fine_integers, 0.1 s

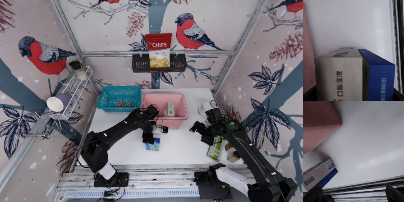R 201 -214 184, 26 32 -91, -51 -76 -41, 86. L 215 51 147, -3 -31 -95, -99 13 -1, 86. Camera -122 61 886, 65 0 -76, -1 -100 0
20147,-21400,18419,-26202,8077,-2227,8586,21462,5066,14746,19074,-21696,3163,8635

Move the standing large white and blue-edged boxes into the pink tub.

20148,-21399,18426,-26201,8077,-2237,8664,21349,4803,14120,18967,-21540,3198,8669
